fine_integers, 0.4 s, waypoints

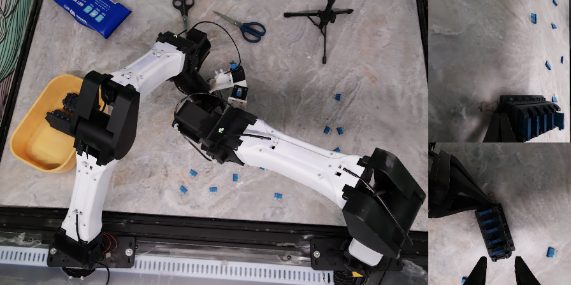R 254 -17 86, 38 -7 -92, -26 -97 -3, 29. L 333 -3 19, -40 -60 -70, -80 -13 58, 0. Camera -2 -5 845, 31 3 -95, 1 -100 -3
25421,-1696,8635,30340,-4063,6137,2937,33271,-304,1859,19136,-13470,191,0

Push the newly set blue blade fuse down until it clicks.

24921,-1409,7624,30613,-5593,1082,2844,33470,836,-178,19694,-13834,-179,80
